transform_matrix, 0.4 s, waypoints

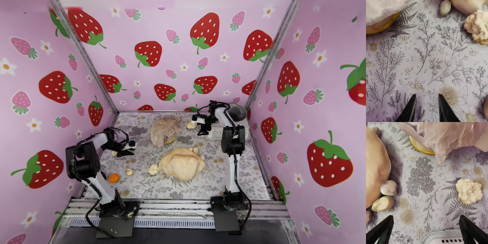R 451 -183 119, 4 58 -81, 100 -9 -1, 91. L 326 281 63, 9 -59 -80, -100 -4 -8, 30. Camera -133 -60 899, 64 -1 -77, -4 -100 -2
right matrix: 0.074 0.996 0.044 0.451 0.807 -0.086 0.584 -0.183 0.586 -0.007 -0.811 0.119; gripper: 0.091
left matrix: -0.019 -0.996 0.089 0.326 -0.805 -0.037 -0.592 0.281 0.592 -0.083 -0.801 0.063; gripper: 0.030

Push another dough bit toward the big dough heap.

right matrix: 0.302 0.916 0.266 0.551 0.688 -0.402 0.604 -0.148 0.660 0.000 -0.751 0.101; gripper: 0.092
left matrix: 0.150 -0.985 0.089 0.333 -0.928 -0.172 -0.330 0.391 0.340 -0.033 -0.940 0.065
